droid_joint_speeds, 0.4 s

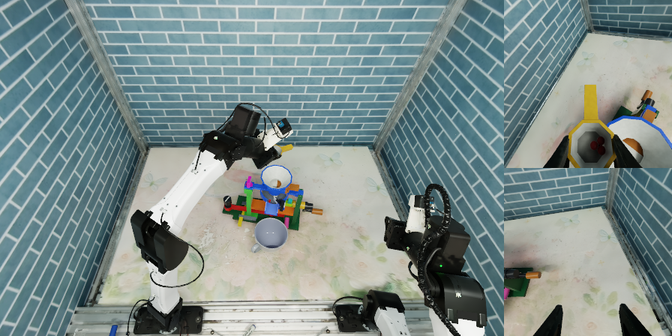R joints -9 28 54 -57 2 1, 187 -343 291, 83 -17 -52, -20 -98 0, 52. L joints -34 108 120 -51 16 29, 404 -18 343, 47 -64 -60, -87 -43 -22, 40. Camera -126 62 903, 64 -1 -77, -1 -100 1

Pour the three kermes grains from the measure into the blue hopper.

[0.00, 0.00, 0.00, 0.00, 0.00, 0.00, 0.45, -0.19, -0.07, -0.11, -0.08, -0.46, 0.22, 0.73]
